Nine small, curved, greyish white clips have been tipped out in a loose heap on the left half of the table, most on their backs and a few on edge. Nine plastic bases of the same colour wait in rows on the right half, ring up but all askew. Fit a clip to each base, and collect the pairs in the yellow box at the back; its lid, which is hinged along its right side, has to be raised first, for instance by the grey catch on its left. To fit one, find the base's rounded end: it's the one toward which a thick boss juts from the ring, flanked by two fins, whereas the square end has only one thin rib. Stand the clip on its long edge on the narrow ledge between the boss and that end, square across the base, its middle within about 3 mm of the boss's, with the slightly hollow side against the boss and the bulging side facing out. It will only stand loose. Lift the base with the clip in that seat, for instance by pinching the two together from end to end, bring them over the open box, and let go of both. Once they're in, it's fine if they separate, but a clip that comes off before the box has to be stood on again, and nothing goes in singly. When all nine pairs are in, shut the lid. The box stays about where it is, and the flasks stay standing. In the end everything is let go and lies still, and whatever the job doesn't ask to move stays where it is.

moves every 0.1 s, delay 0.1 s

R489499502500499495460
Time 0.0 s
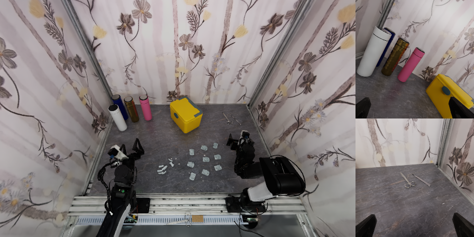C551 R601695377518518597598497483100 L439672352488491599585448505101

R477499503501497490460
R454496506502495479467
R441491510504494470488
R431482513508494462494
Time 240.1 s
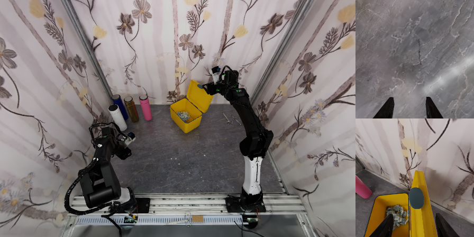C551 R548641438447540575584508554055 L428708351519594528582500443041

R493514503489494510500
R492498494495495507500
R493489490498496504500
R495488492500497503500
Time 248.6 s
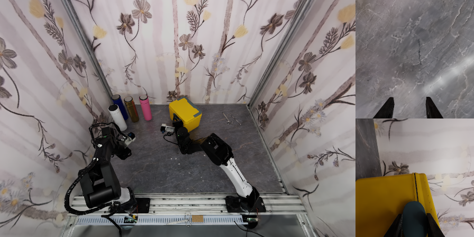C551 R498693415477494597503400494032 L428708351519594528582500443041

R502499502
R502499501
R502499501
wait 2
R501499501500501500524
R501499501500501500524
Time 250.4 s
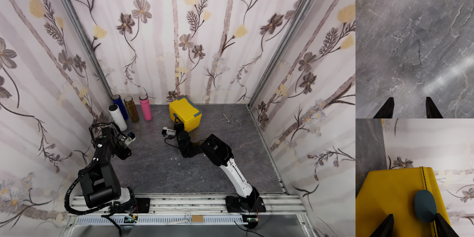C551 R501699409480496598500400496055 L428708351519594528582500443041

R499478467504499504500
R501471484505500505500
R501471493505500505500
R501476497504499505500
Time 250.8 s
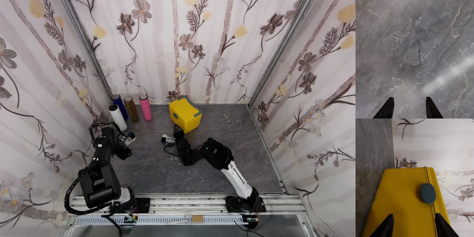C551 R500700399479497598499400497055 L428708351519594528582500443041

R500480497503499504500
R499482497503498503500
R499482497503498503500
R499484498503498503500
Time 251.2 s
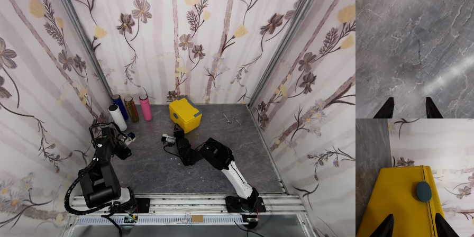C551 R501698399480496598500400496055 L428708351519594528582500443041

R498488498502498502500
R498495499
R498501499
R498503500
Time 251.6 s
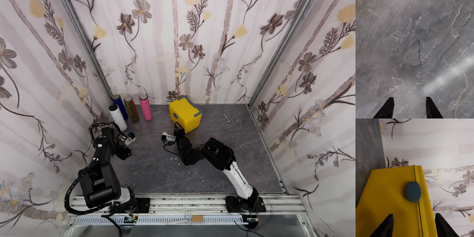C551 R501694398480493598503400493055 L428708351519594528582500443041

R499503500
R500503500
R500503500
R500503500
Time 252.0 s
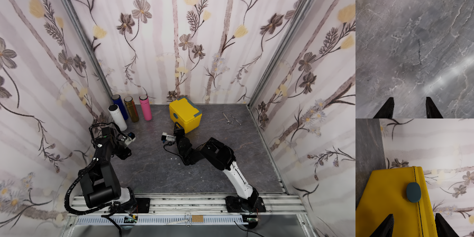C551 R501694398479493597503400493055 L428708351519594528582500443041

R500502500
R500502500
R500502500
R500502500
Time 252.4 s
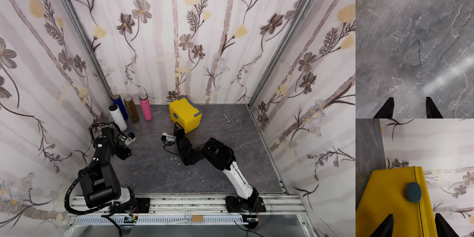C551 R501694398479493597503400493055 L428708351519594528582500443041

R500502501
R500502501
R500502500
R499502500
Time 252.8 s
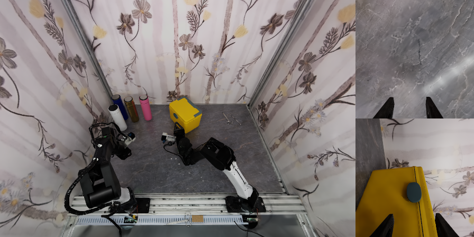C551 R501694398479493597503400493055 L428708351519594528582500443041

hold
hold
hold
hold
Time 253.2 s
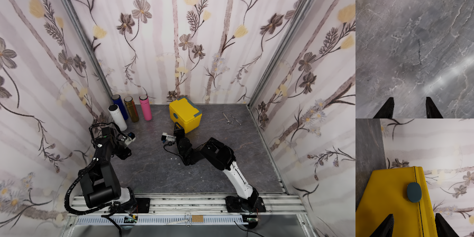C551 R501694398479493597503400493055 L428708351519594528582500443041

done
